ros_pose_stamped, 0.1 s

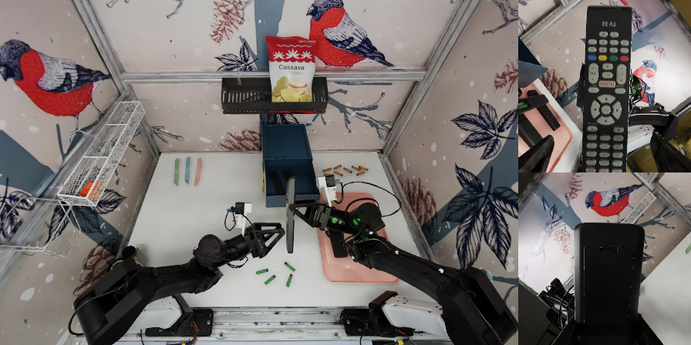R 235 -36 308, 22 96 19, 65 0 -76, 48. L 187 3 266, 31 -92 24, -62 0 79, 90. Camera -116 53 880, 64 1 -77, 0 -100 -1
right_pose: {position: {x: 0.2353, y: -0.0365, z: 0.3081}, orientation: {x: -0.621, y: -0.145, z: -0.341, w: 0.690}}
right_gripper: {position: 0.0481}
left_pose: {position: {x: 0.1871, y: 0.0034, z: 0.2657}, orientation: {x: 0.610, y: -0.094, z: 0.359, w: 0.700}}
left_gripper: {position: 0.0899}

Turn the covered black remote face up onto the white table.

right_gripper: {position: 0.0296}
left_pose: {position: {x: 0.1954, y: -0.0075, z: 0.2775}, orientation: {x: 0.602, y: -0.092, z: 0.371, w: 0.701}}
